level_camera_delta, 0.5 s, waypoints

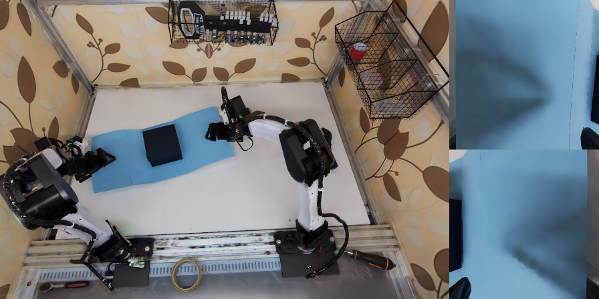R -21 821 543, -54 80 27, 84 47 27, 91. L -450 827 419, 33 82 46, 82 -49 30, 93. Camera 875, 0 86 51, 100 -1 0

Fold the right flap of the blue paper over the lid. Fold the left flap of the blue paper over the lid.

R448405484486499534499 L545401513511501467499
